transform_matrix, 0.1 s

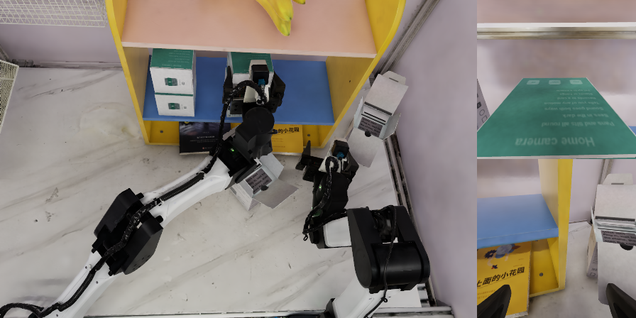R 422 -325 102, 96 -23 -19, -24 -97 -2, 94. L 524 -111 280, 99 6 9, 6 -100 -1, 84. Camera -4 -15 950, 42 -8 -90, -3 -100 8
right matrix: 0.177 -0.235 0.956 0.422 -0.064 -0.972 -0.227 -0.325 0.982 -0.021 -0.187 0.102; gripper: 0.094
left matrix: -0.084 0.061 0.995 0.524 -0.017 -0.998 0.060 -0.111 0.996 -0.012 0.085 0.280; gripper: 0.084

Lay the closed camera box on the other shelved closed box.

right matrix: 0.177 -0.235 0.956 0.422 -0.065 -0.972 -0.227 -0.325 0.982 -0.022 -0.187 0.102
left matrix: -0.065 0.067 0.996 0.527 -0.023 -0.998 0.066 -0.114 0.998 -0.018 0.066 0.262; gripper: 0.081
